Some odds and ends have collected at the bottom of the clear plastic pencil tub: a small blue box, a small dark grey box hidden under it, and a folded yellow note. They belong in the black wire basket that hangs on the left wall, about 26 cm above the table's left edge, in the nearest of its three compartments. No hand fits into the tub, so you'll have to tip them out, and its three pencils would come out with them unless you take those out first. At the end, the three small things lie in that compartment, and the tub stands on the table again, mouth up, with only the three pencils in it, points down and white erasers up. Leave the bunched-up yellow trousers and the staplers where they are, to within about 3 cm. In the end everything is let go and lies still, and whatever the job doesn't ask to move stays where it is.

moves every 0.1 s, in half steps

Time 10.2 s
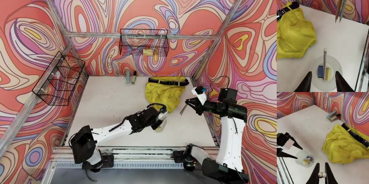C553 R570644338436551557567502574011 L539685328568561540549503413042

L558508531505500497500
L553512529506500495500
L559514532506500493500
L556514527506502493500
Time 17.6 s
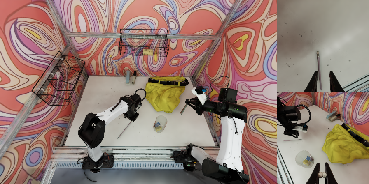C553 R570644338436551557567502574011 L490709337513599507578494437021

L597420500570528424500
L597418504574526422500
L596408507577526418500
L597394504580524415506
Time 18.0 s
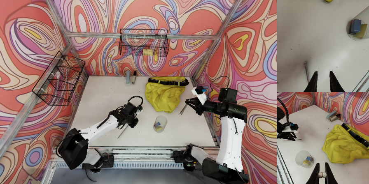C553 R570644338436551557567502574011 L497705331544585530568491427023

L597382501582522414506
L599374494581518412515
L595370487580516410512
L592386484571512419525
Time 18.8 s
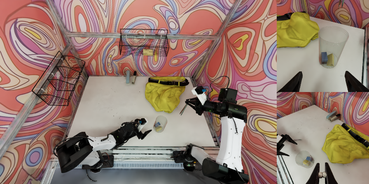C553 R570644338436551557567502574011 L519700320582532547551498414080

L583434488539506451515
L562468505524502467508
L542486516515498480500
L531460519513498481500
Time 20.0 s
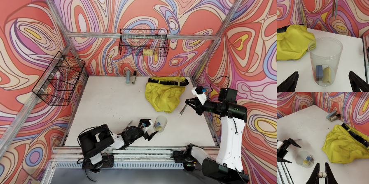C553 R570644338436551557567502574011 L528700321586517549550500413091

L504494498
hold
hold
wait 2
L513508505502500499500
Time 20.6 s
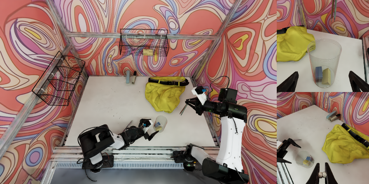C553 R570644338436551557567502574011 L529699321586516549550500413091

L525512511503502497500
L540530519
L545542521
L541540518
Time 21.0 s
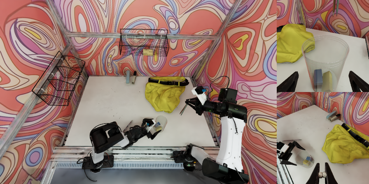C553 R570644338436551557567502574011 L535706325586516549550500413091

L534532513501502497500
L532526512
L533526514
L528532513500502500500
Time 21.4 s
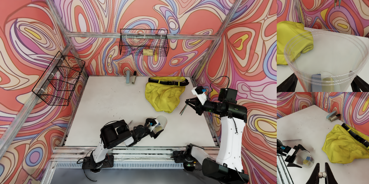C553 R570644338436551557567502574010 L540711328586515549550500413091

L521534508
L512520503
L504512500
L500506496498502501477
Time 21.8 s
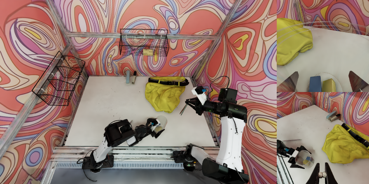C553 R570644338436551557567502574010 L542714329586515549550500413089

L500506496498502501477
L500508496499502503483
L498508496499502503483
L498508496499502503483
L498506496
L499506498
L493498494495500509490
L488490492490500516490
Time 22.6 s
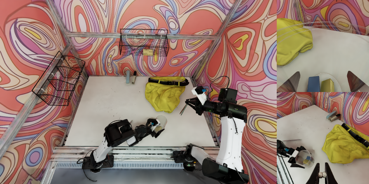C553 R570644338436551557567502574010 L542714329586516549550500413086

L476444491488498517490
L470402492489496514490
L444360513493486499490
L418348533494476487490
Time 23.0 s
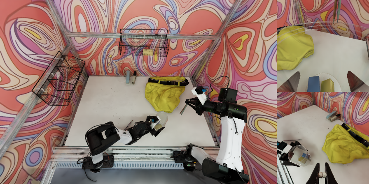C553 R570644338436551557567502574010 L539695327585518549550499413086

L386380553492464482490
L363410572487454482490
L354432576485452481490
L355432573485452481490
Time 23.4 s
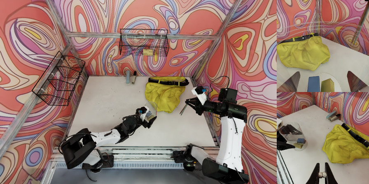C553 R570644338436551557567502574010 L520678338575511565566490426086

L356422571486452475490
L358416570488452475490
L357416568488454475490
L357416568487454473490
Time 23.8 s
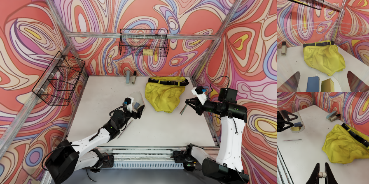C553 R570644338436551557567502574010 L498666349557507582581478445086

L358404570489454472490
L359394567493454470490
L358396565493454470490
L359402563493454470490
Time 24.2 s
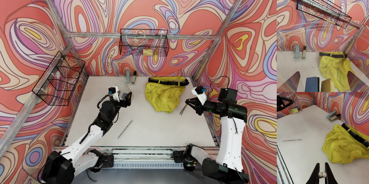C553 R570644338436551557567502574010 L476652362536504593588466468086

L360414564489454472490
L359422567487452473490
L357426568487452473490
L354428565487452471490
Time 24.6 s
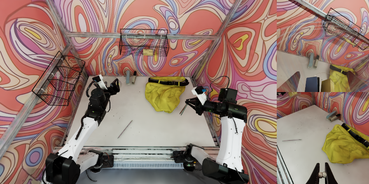C553 R570644338436551557567502574010 L454640375512506599588453492086

L345424556488446470490
L340420549489442467490
L335432523490428465490
L330450499491418460490
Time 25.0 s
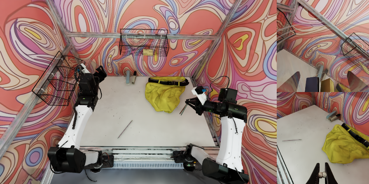C553 R570644338436551557567502574010 L430627385483510598578441520086

L346480461490412459490
L360500435490412459490
L385512423490420465490
L403512424492430468490
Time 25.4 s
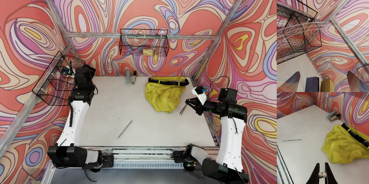C553 R570644338436551557567502574010 L413626379451521585553430548086

L431498446499450478490
L455482465505466487490
L472480478506480493490
L481480482505486497490
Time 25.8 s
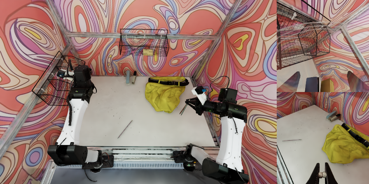C553 R570644338436551557567502574010 L407626376441526577540427555086

L485482481505490497490
L485482483504492500490
L486482484504492500490
L486482484504492500490
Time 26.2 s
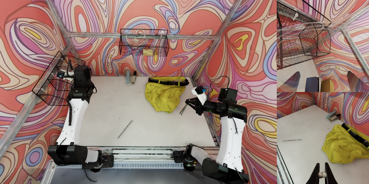C553 R570644338436551557567502574010 L407626376440526576539427556086

L488482484504494500490
L490484487504496500490
L493488490
L496488491
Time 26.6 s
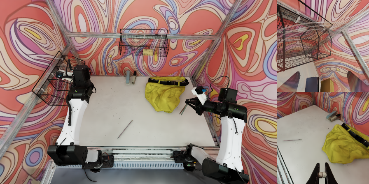C553 R570644338436551557567502574010 L406625375438525575538426556086

L500488491
L501490493
L501494497
hold
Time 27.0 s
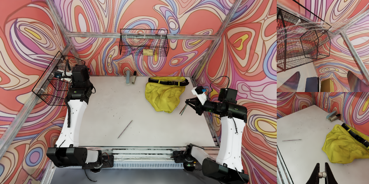C553 R570644338436551557567502574010 L405624374438524575538426555086

L502502504
L500504504
L502504504
L502504504
L500504504
L499504503
L500504504
L501504502
L502504504
L506512504506500484490
L511520506512500468490
L514520498518506448490
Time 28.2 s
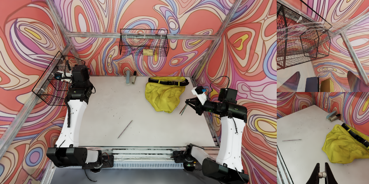C553 R570644338436551557567502574010 L406624374440526576532421552086

L517518490523510435490
L515514480523512426490
L520508471522514424490
L521498468519516421490
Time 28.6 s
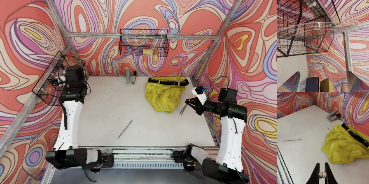C553 R570644338436551557567502574010 L405626372452536580504410543086

L519494469515518423490
L512498479509518423490
L511508486502520424490
L511504491500520429490
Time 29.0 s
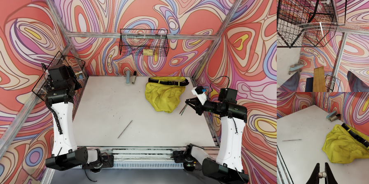C553 R570644338436551557567502574010 L402622367468542585474410535086

L511504495500520434490
L512502492500522438490
L513496490503522444490
L513492490503522448490
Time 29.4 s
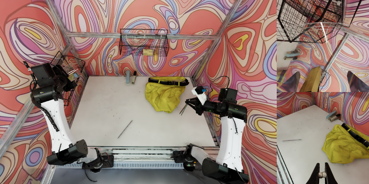C553 R570644338436551557567502574010 L398619365483546587453419533086

L516490491502522451490
L516490492502522453490
L516490491501522455490
L516492491501522455490
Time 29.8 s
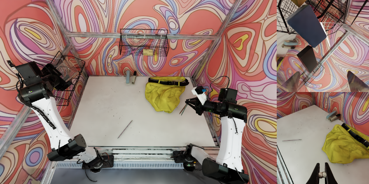C553 R570644338436551557567502574010 L396614364496544590440427533086

L513488490503522454490
L511490491502520457490
L509490491502520457490
L502492495503514468490
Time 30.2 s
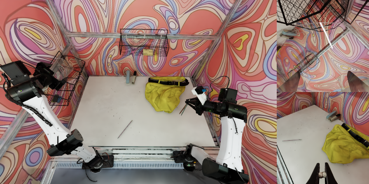C553 R570644338436551557567502574010 L393610362507540591431436533086

L492496497502510475490
L500504500499508483490
L505506502498508486490
L514512502497508488490
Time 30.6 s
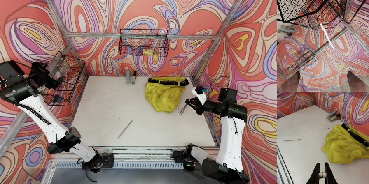C553 R570644338436551557567502574010 L391608361509538592428438533085

L512512503497508488490
L511514504496506491490
L511512504496506491490
L508510503497504493490
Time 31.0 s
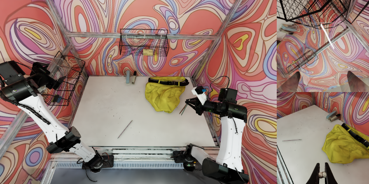C553 R570644338436551557567502574010 L392609361512539591427441535085

L506508504497504495490
L505504502
L503502503
hold
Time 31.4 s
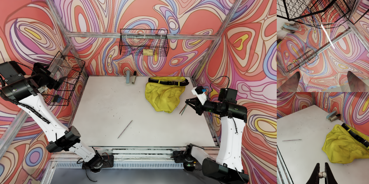C553 R570644338436551557567502574010 L392610362514539591426443536085

hold
hold
hold
hold
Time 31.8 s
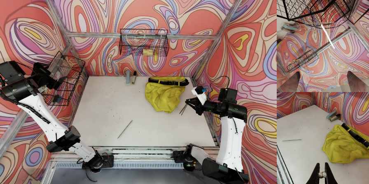C553 R570644338436551557567502574010 L392610362514539591427442536085

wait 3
L492492502503488525490
L487482506504476551490
L497484512502466576490
L509474514501460594490
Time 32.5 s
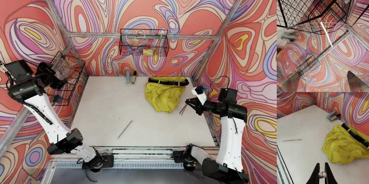C553 R570644338436551557567502574010 L395613364501544590436432534085

L520472515501460603490
L520470519504458604490
L523476527508466604490
L529478530513472604490
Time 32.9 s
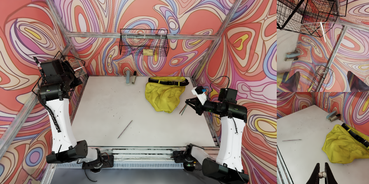C553 R570644338436551557567502574010 L409616369477542588471411535085

L536476530519486604490
L546468527525498603490
L551462520531510600490
L559458517534520599490
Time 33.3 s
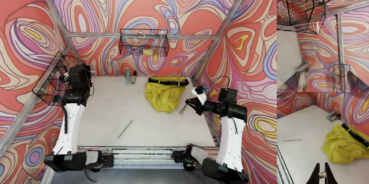C553 R570644338436551557567502574010 L421623376470527592517407533085

L566460514535528596490
L574462512535534596490
L583468508536536593490
L591476502536540592490
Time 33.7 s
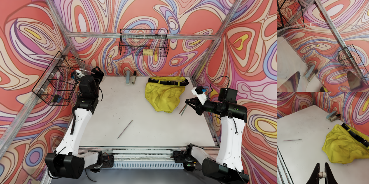C553 R570644338436551557567502574010 L433629379483510598560422519085

L601488489538542586490
L609496478538544582490
L623510457538544568490
L632520442536546558490
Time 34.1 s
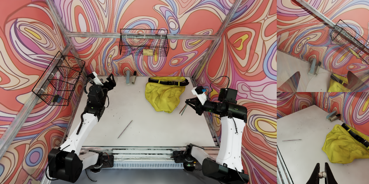C553 R570644338436551557567502574010 L452639378507502600585448495085

L634526423533544544490
L629528416533542533490
L626532415530540526490
L627538417529538524490
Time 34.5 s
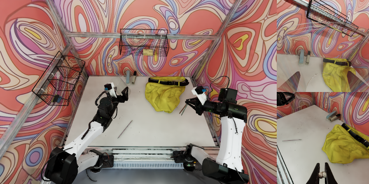C553 R570644338436551557567502574010 L475652366534500594588465469085

L627546422526538523490
L628554424524538524490
L627560426522538523490
L628562424522540523490
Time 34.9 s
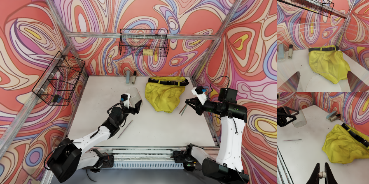C553 R570644338436551557567502574010 L498666353556503583581478446085

L626556420523540520490
L626552420524540518490
L626548420523542516490
L629544421523542516490
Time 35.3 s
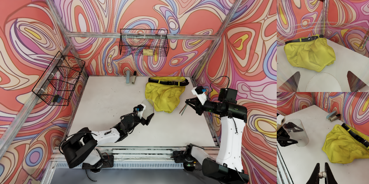C553 R570644338436551557567502574010 L520682340574511566567491426085

L625538427525540511490
L626526433526538504490
R478484495509498509491 L595536452523526494490
R457464489517496518491 L565552468521518488490
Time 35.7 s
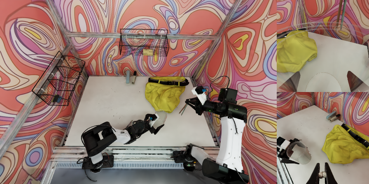C553 R569644338435549558567502574010 L539697329585516550551499414085

R428460478522494525491 L529564487515506489490
R412456472525494530491 L510560498513502490490
R410476477519498527491 L498540505509498491490
R423490491512508521491 L493532510504496494490
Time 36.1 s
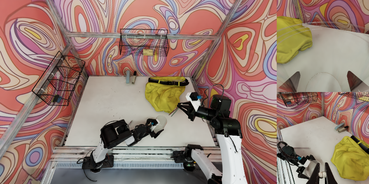C553 R553641329424535555559501581010 L541713328586519548549500413085

R437510498502504510491 L493508510504496494490
R449526504495500503491 L496502506502496495490
R474520516497504499491 L495500504
R494510520499508498491 L495500504
